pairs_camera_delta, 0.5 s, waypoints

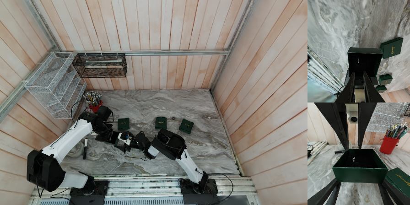R -227 243 891, -96 -11 25, 23 -81 53, 79. L -266 210 835, 10 56 82, 19 -82 53, 19. Camera 913, -1 -63 -78

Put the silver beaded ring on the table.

R: position x=+0 y=+0 z=+0 grip=-4 | L: position x=-8 y=+5 z=+9 rotation rx=+0.0 ry=+2.5 rz=+1.6 grip=-1
